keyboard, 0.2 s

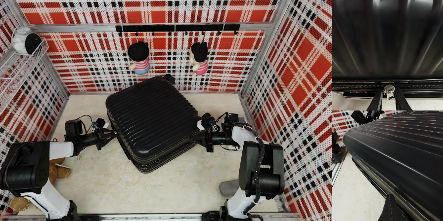R 112 721 430, -94 30 15, 19 10 98, 0. L -262 780 495, 79 37 49, 53 0 -85, 18. Camera 885, 0 77 64, 100 1 0

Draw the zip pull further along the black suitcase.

L> x6
